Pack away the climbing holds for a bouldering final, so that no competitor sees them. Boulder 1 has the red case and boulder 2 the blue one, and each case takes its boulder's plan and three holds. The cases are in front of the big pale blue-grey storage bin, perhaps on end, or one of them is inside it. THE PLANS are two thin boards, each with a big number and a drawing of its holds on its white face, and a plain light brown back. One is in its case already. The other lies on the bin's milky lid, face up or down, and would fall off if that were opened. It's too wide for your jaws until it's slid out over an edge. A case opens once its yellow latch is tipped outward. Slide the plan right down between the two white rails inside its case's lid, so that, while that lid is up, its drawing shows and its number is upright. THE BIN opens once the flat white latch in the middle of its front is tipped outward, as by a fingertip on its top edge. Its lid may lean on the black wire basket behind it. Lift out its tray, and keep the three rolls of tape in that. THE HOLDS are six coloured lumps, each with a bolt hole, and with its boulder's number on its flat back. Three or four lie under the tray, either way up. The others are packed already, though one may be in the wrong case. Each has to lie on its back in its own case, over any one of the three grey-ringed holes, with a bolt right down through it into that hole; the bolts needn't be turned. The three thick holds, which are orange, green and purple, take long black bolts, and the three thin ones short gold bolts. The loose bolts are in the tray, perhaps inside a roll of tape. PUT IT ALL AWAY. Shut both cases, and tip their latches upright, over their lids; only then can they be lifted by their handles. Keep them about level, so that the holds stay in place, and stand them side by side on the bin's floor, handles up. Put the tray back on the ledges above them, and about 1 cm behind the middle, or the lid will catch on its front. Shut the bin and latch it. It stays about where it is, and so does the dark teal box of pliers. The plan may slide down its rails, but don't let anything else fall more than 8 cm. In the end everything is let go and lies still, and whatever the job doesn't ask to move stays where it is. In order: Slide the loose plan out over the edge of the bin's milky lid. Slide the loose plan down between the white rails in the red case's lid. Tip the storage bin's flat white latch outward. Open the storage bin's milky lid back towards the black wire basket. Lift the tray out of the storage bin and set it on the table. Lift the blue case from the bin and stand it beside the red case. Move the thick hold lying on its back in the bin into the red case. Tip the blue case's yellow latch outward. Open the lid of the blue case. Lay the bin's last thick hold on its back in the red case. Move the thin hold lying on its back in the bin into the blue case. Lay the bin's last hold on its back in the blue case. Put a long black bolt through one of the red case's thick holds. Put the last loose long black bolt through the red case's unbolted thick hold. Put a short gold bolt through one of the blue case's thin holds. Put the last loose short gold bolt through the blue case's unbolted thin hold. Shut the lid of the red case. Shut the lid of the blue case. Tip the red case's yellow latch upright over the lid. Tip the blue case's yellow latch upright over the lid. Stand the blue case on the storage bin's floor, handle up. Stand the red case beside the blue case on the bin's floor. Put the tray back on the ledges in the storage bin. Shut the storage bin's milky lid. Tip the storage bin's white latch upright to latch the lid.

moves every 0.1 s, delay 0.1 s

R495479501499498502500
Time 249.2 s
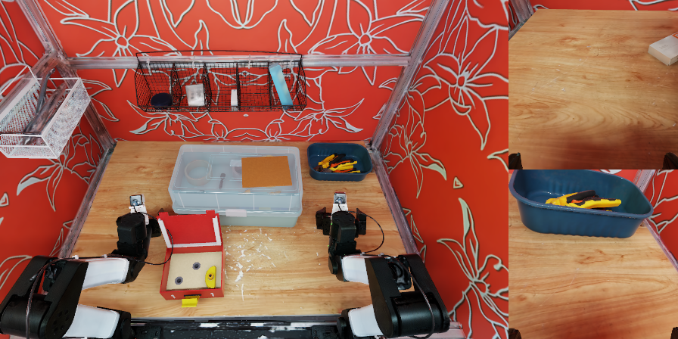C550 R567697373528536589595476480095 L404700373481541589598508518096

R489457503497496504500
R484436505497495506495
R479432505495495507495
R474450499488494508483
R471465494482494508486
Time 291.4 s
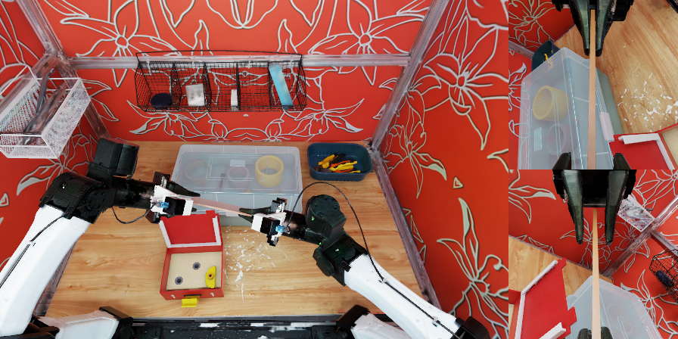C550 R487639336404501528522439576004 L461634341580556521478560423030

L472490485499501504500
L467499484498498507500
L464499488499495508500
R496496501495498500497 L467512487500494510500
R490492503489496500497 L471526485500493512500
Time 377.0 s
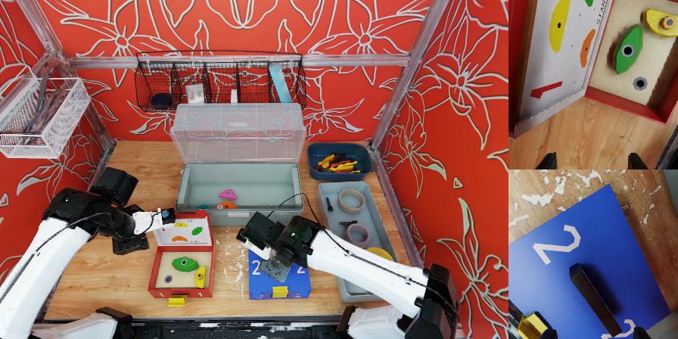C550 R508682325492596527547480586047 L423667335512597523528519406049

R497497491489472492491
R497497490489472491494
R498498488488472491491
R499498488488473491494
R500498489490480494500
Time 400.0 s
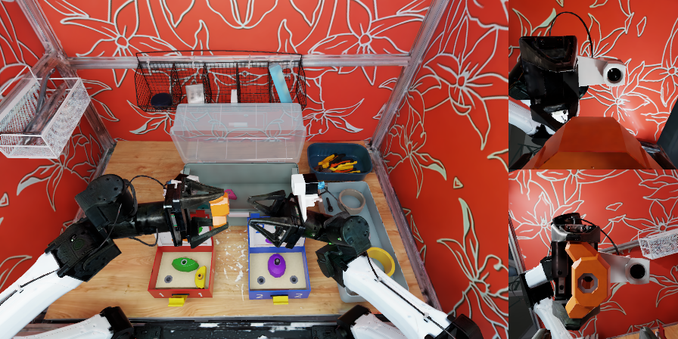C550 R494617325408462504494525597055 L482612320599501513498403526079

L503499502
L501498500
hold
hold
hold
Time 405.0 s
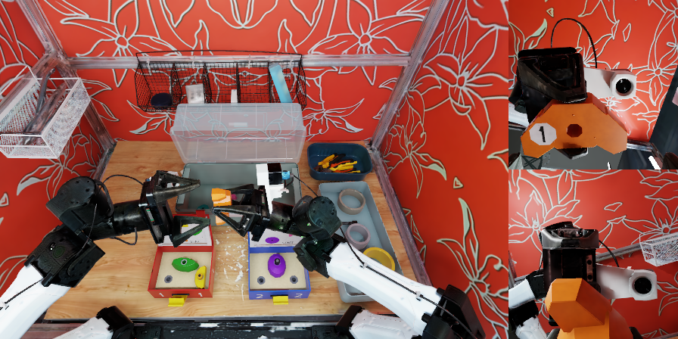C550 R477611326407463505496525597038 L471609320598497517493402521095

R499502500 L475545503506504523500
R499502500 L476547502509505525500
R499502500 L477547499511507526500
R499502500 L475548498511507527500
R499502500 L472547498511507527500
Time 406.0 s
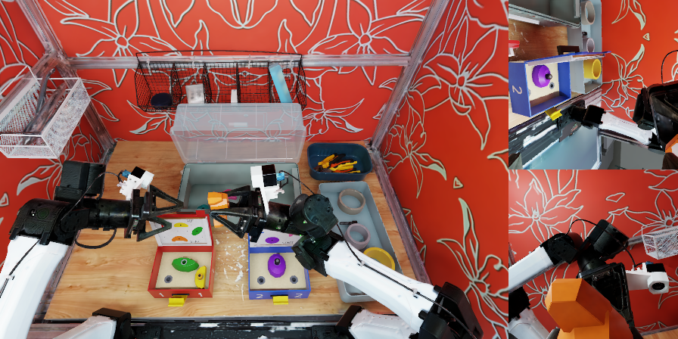C550 R475615326405469502495523597038 L450637331585547521549413498095

R481530497510494483490 L468525494508508521500
R484524498509495486490 L472521496506506517500
R483528497509494484490 L470522495506506518500
R482533497510494482490 L467522494506507520500
R484527497509494485490 L471518495505506517500
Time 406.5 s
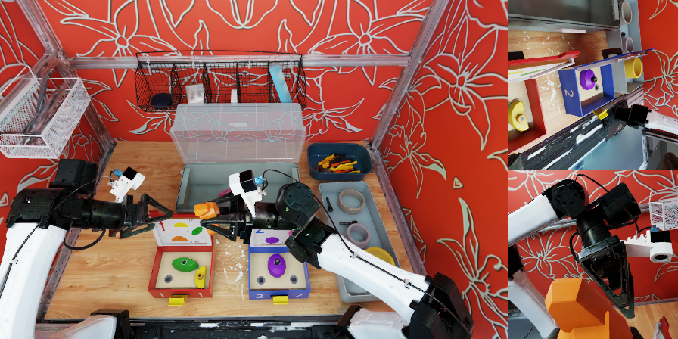C550 R468624326401487494492516598038 L439645333574563524566427486095

R483531497509494484490 L468518496505507518500
R482534496510493483490 L465519495505507519500
R484529496509494485490 L469515495504506517500
R484531496509494484490 L467515494505507518500
R485534496510493482490 L464515495505508519500
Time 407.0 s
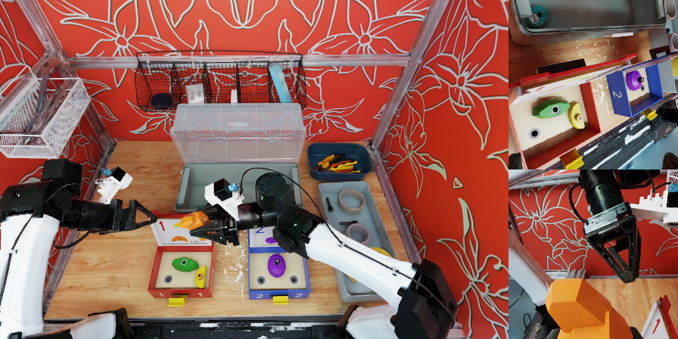C550 R461634326401507488488507599038 L426651336560575528580445477095

R486529497509494485490 L467513494504506516500
R486533498509494483490 L466512494504507517500
R486536498509495482490 L463511494504508519500
R487531499508495484490 L468510493502506516500
R487532499509495484490 L465509493502507517500
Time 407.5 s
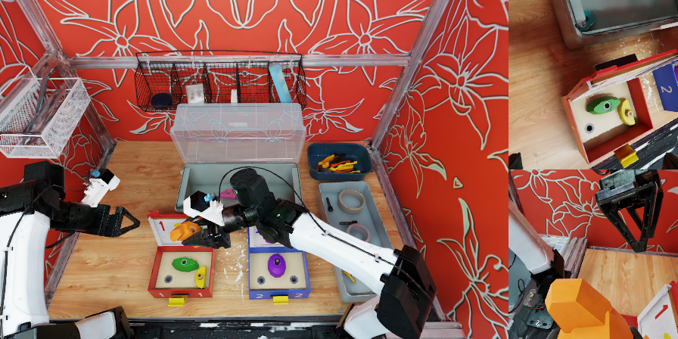C550 R455643325405526482482500598038 L413654338545583534588465469095

R487534499509495482490 L462507493503508518500
R488530499509495484490 L466505494503507516500
R489532498509495483490 L464504494502508517500
R490535499509495482490 L462502494502509518500
R490531499508495484490 L463502494501508517500
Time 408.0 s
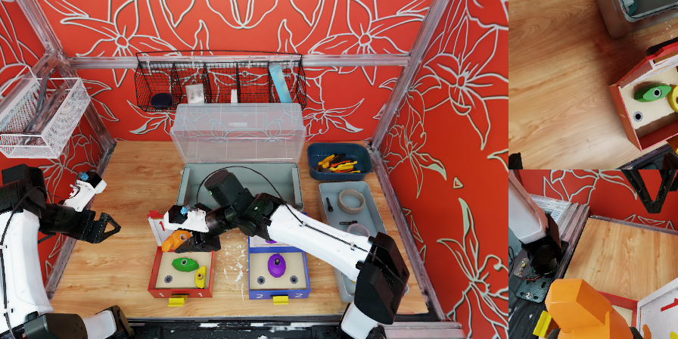C550 R448654325414547480474493596038 L396657338526589538592489463095

R488535499509494482490 L477501494500507512500
R487539498510494479490 L492501494499506506500
R483543498511493477490 L499500494498504502500
R484546498511492475490 L501500493
R487548498511492474490 L502500493
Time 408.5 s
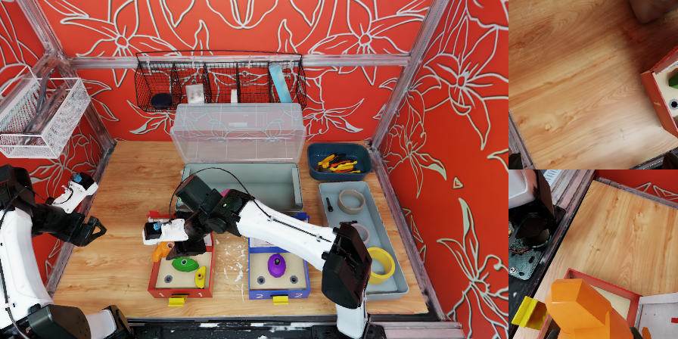C550 R438665324428566481465487593038 L388657339516591539591502458095

R490548499512493473490 L502500493
R494546498511494475490 L503501493
R497542498509494477490 L503501494
R502538498507495480490 L503501496
R506528500504497484490 L502501497
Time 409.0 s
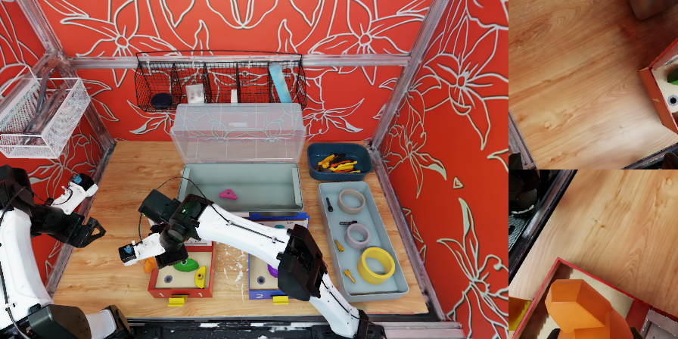C550 R429679324448584487453484587038 L389657337517591537590501457096

R510525499502498488490
R510522498500499492490
R508521497499499494490
R507522496499499495490
R504518497499499496490
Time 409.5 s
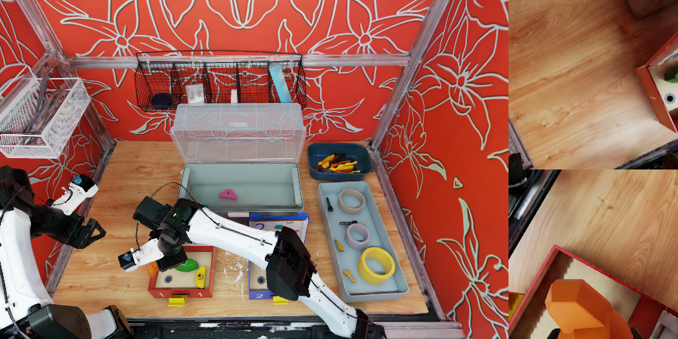C550 R430686325457589490451486586038 L389657337517592536590500457096

R503516497499499498490
R502514497
R503515496499498498490
R503508497
R502504497
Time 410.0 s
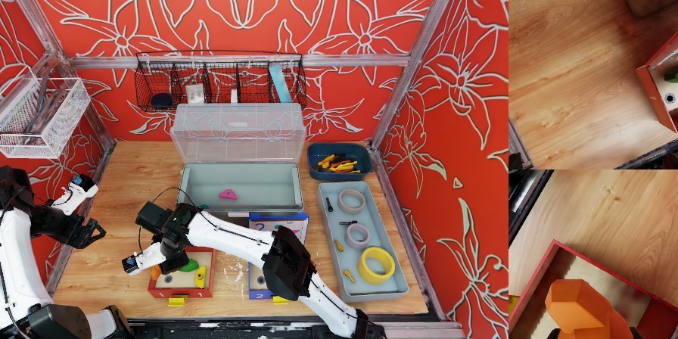C550 R430691325458590490451487586038 L389657337517592536590500457096

R503504496
R504504496
R504505496
R505505496499499498490
R504505496
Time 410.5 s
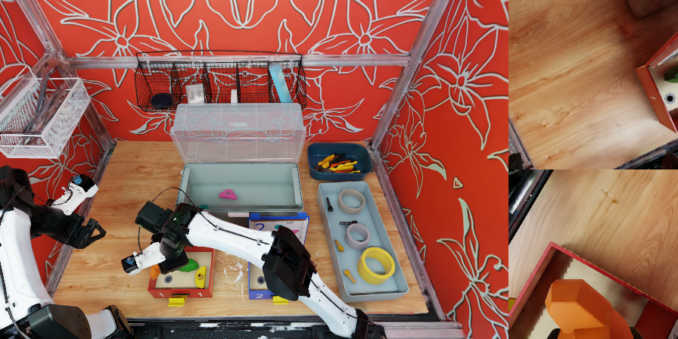C550 R430691325457590490450486586038 L389657337517592536590500457096

R503503496
R501498498
R501497499
R501497499
R501497499
R501497499
R501497499
R501497500
R500497500
R500497500
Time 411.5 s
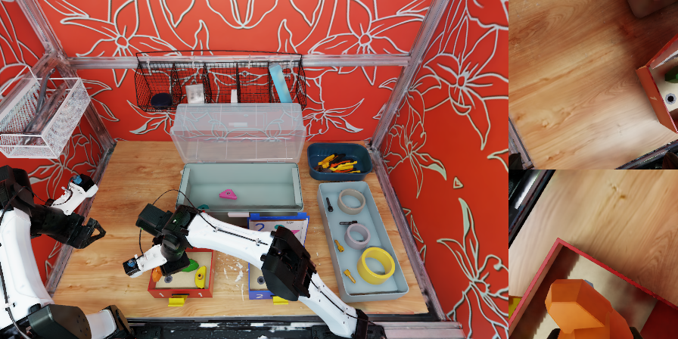C550 R431693324459591489449488585038 L389657337517591537590500457096

R500497500
R499497500
R499497500
R496502498
R493507497
R494507496
R496507497
R498508498
R499507500
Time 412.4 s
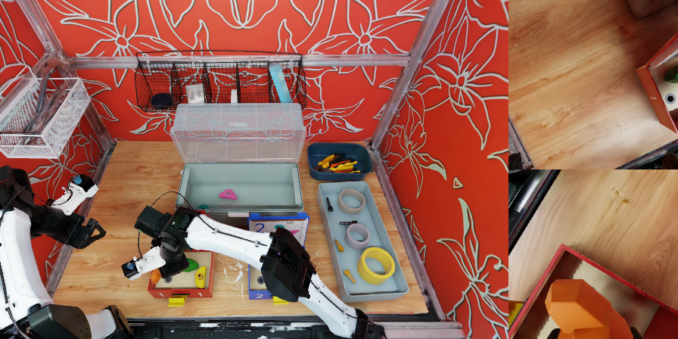C550 R430693323459591489449488585038 L389657337517591537590500457096

R498503501
R497501501
R497501501
R497501501
R495509502
R493517503
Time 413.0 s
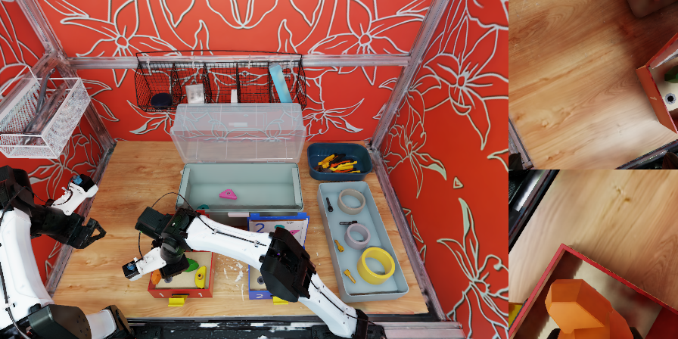C550 R430694323459590489449487585038 L389657337517591537590500457096

R494526502
R496533501
R498538500
R499537500
R498534500
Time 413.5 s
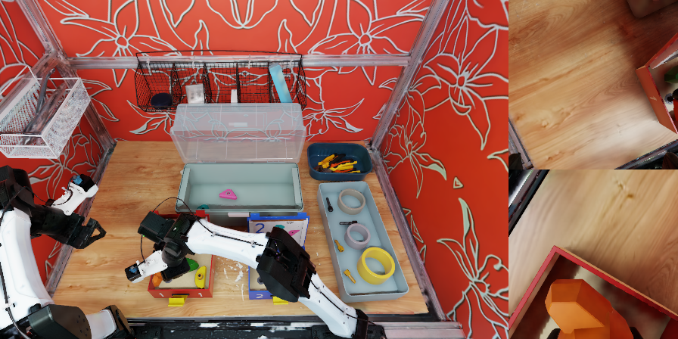C550 R429700323458590489449487585038 L389657337517591537590500457096

R498532500
R499526500
R499519500
R499515500
R499513500
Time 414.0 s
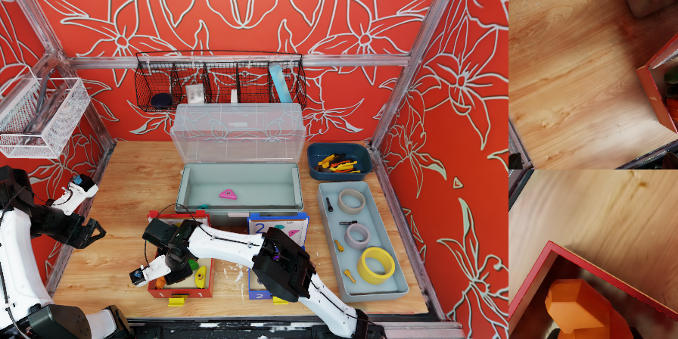C550 R430706323458590489449486585038 L389657337517591537590500457096

R500512500499501498514
R501513499499501498510
R501513499498501498507
R502513499498501497500
R502512499499500497500
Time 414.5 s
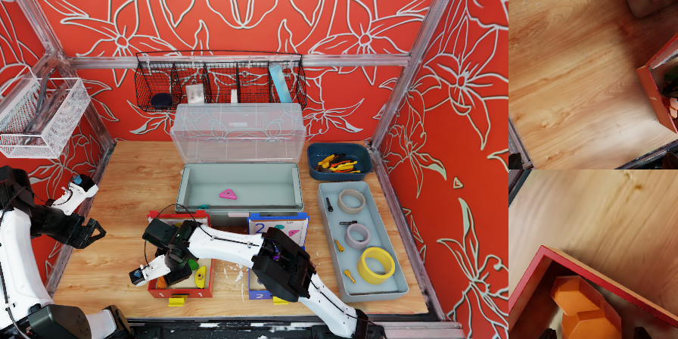C550 R429706323456589490450485585048 L389657337517591537590500457096

R502511499499500497500
R505504498
R506495497
R507484497
R507476497
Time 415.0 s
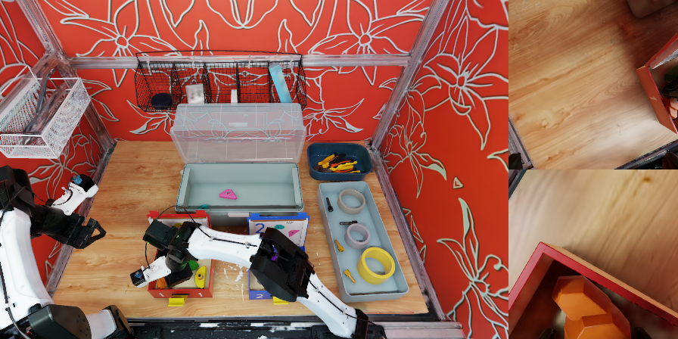C550 R430709323459590489450488586048 L389657337517591537590500457096

R503461499
R497447502
R497435503501501503500
R503436502501502502500
R517439503500505500500
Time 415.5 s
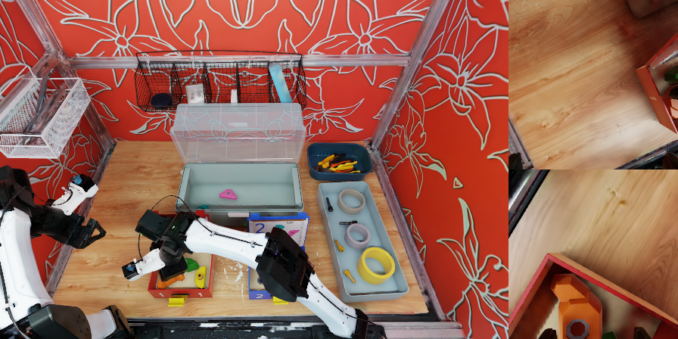C550 R428695324456589490450486586048 L389657337517591537590500457096

R525435506499508500500
R530425513500511502500
R525434512502509504500
R528430518503510505500
R533431523503511506500
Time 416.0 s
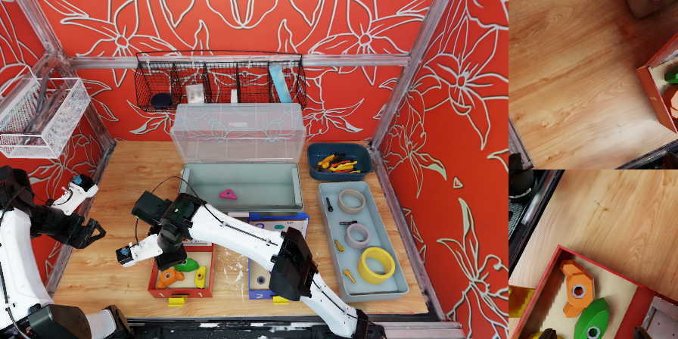C550 R431679324455589491456487589048 L389657337517591537590500457096

R535427530503512508500
R540429539503513510500
R533444529503510508500
R532448529503509509500
R529458529502508509504
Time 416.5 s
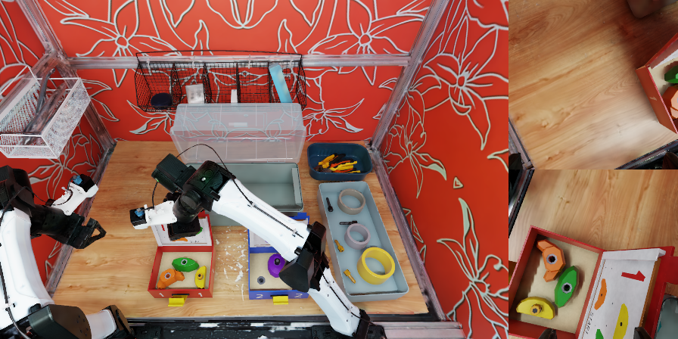C550 R442658338447585501471481594048 L389657337517591537590500457096

R528461533502508510500
R529461538503509511500
R522466527503506510500
R518471526504505510500
R518477529503505509500
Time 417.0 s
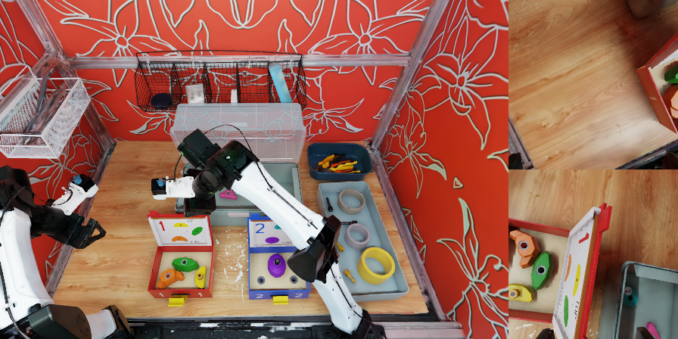C550 R450652351442581507484481597051 L389657337517591537590500457096

R520479536503507509500
R517479530504506508500
R516487530504506507500
R515495530503506506500
R517498534502507506500
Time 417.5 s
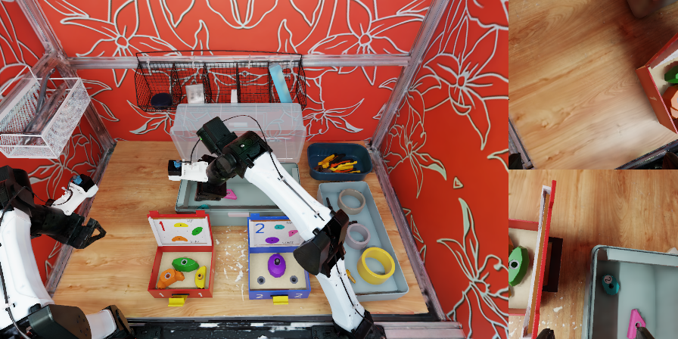C550 R456653362440579511493481598051 L389657337517591537590500457096

R515488528504505506500
R515492528504506506500
R513503525503506504500
R515514526502507503500
R516515524503508503505
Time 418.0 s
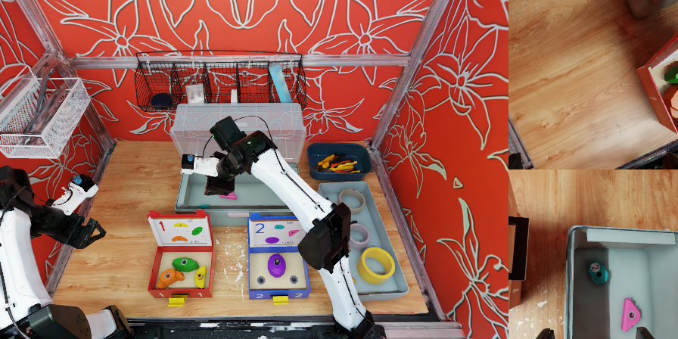C550 R461659372440579514500483599051 L389657337517591537590500457096

R518511526505509505505
R517507525507509506500
R515505525508509507500
R514506525509509507500
R515508525508509507500
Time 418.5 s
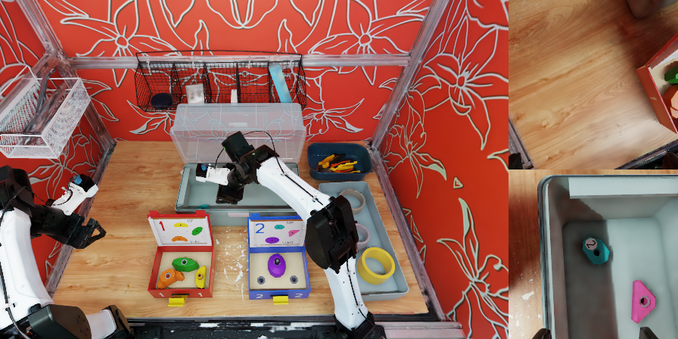C550 R468679378444582514510489599055 L389657337517591537590500457096

R516510525507508507500
R517510525505507507500
R516508524504506506500
R510500520504503506500
R507502517501501505500
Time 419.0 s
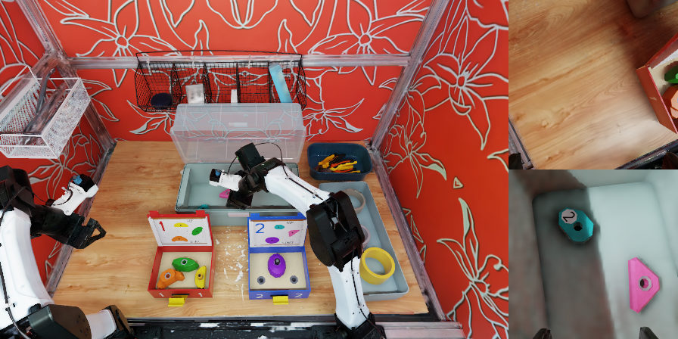C550 R475691383444581519519490598055 L389657337517591537590500457096

R507507514498499504500
R509514513496498502500
R509512513497498501500
R507505511498497501500
R505499509499497501500
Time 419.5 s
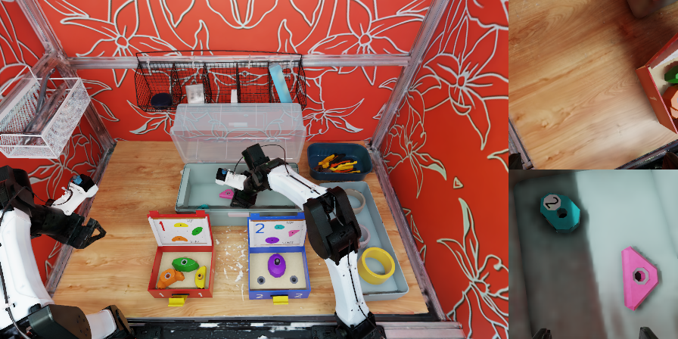C550 R477698387443581515520496598055 L389657337517591537590500457096

R504498508499497501500
R506500507
R507502507498498501500
R508503507
R506500507
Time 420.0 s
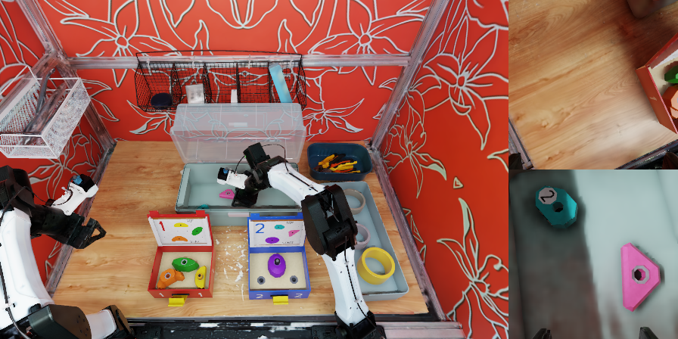C550 R478700389442581512519499598055 L389657337517591537590500457096

R505497505
R503495504
R503494504
R503495504
R502496504
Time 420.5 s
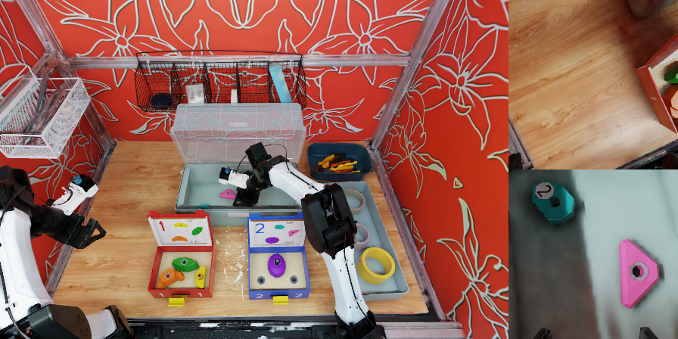C550 R479701390442580510518500598055 L389657337517591537590500457096

R501498501
hold
hold
hold
R497505508
R494510517
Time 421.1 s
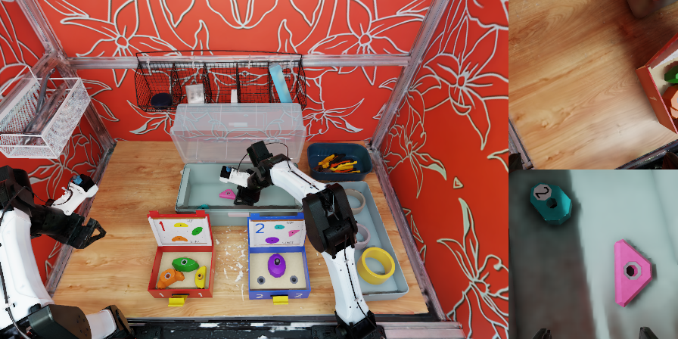C550 R479700390441580511517499599055 L389657337517591537590500457096

R491513526
R491515529
R490516523
R488516518
R488518508
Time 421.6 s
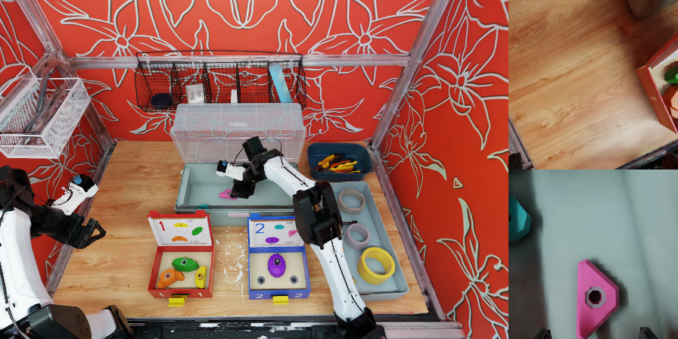C550 R475705401441580512517498598055 L389657337517591537590500457096

R488519504
R491519499
R490518498
R490512497
R492508497
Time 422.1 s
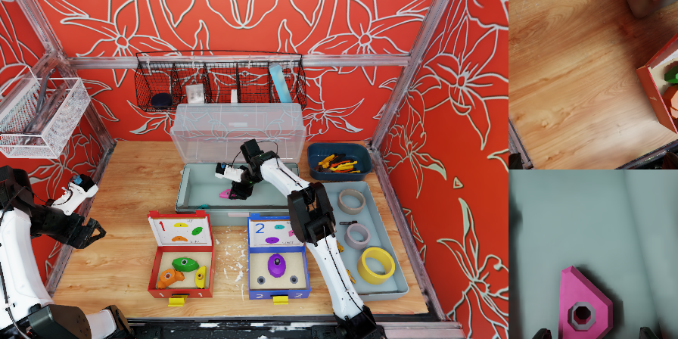C550 R473711404441580511517499599055 L389657337517591537590500457096

R495508497
R496507497
R496506497
R496506497
R497506497499501499469
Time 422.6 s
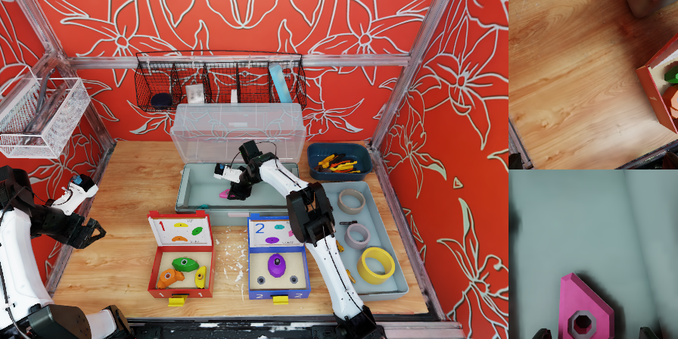C550 R472711404441580511517499599055 L389657337517591537590500457096

R498504498499501499469
R500502500500501499483
R502503501500501499488
R502502501500501499488
R502502500500501499488
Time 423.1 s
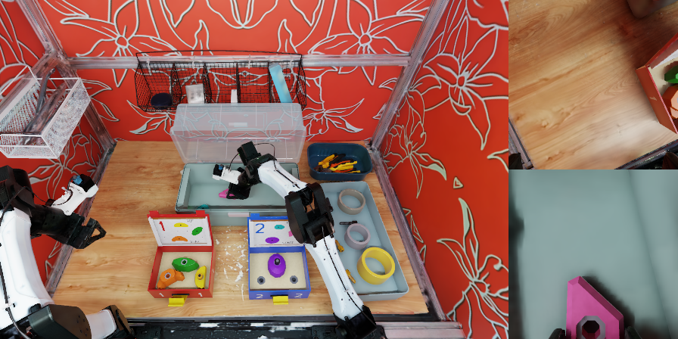C550 R471712403440580511518500598036 L389657337517591537590500457096

R502502500
R502502500
R502502500
R502502499
R505494498
R507485496
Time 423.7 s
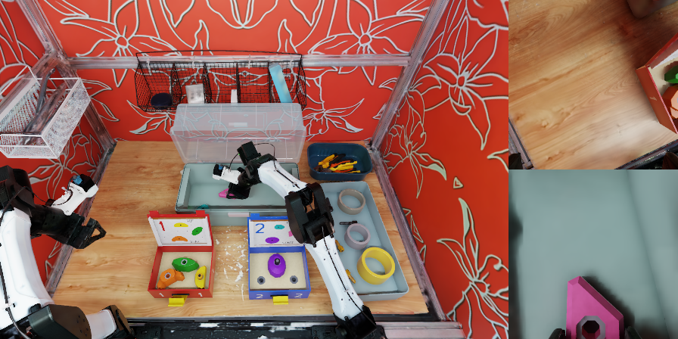C550 R471712403440579511518500598036 L389657337517591537590500457096

R513476486
R518468477
R522460469
R521451471
R520437475506504502490
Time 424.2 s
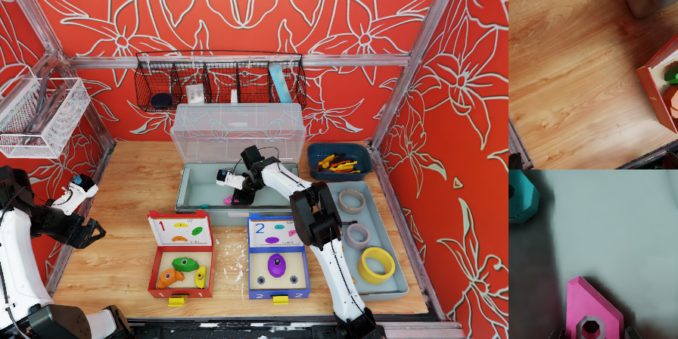C550 R477711394445583507519504598036 L389657337517591537590500457096

R518425478508508502490
R518415484508514502490
R511431493506512503490
R512433492503515501490
R515435487499517499490
